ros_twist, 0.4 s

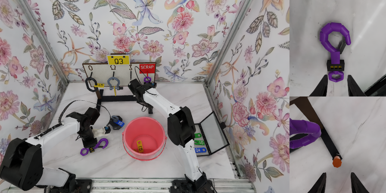R 438 -90 140, 46 -27 -85, -47 -88 2, 41. L 204 230 72, -1 1 -100, -89 -46 0, 35. Camera -130 -55 880, 64 0 -77, 0 -100 1

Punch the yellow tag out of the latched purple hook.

right_twist: {linear: {x: 0.039, y: -0.013, z: -0.073}, angular: {x: 0.01, y: -0.01, z: 0.00}}
right_gripper: {position: 0.041}
left_twist: {linear: {x: 0.013, y: -0.014, z: -0.070}, angular: {x: -0.02, y: -0.01, z: 0.00}}
left_gripper: {position: 0.035}
